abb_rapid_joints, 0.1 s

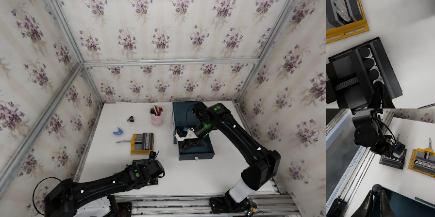R joints 25 96 98 -93 -46 -81, 199 -67 269, -31 66 -69, 94 34 -10, 10. L joints -64 70 39 -38 -20 -40, 164 104 76, 47 -13 -87, -34 -94 -4, 0. Camera -114 34 904, 66 -2 -75, -5 -100 -2
T_ROB_R: MoveAbsJ [25.3,95.9,98.5,-92.7,-46.2,-80.6], vmax, fine, tool0;
T_ROB_R: g_MoveTo 10.3;
T_ROB_L: MoveAbsJ [-63.8,69.8,38.9,-37.9,-20.3,-39.7], vmax, fine, tool0;
T_ROB_L: g_MoveTo 0.0;

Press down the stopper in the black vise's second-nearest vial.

T_ROB_R: MoveAbsJ [23.5,97.2,90.8,-91.6,-66.3,-54.8], vmax, fine, tool0;
T_ROB_R: g_MoveTo 0.0;
T_ROB_L: MoveAbsJ [-63.6,72.8,38.1,-39.3,-19.0,-39.7], vmax, fine, tool0;
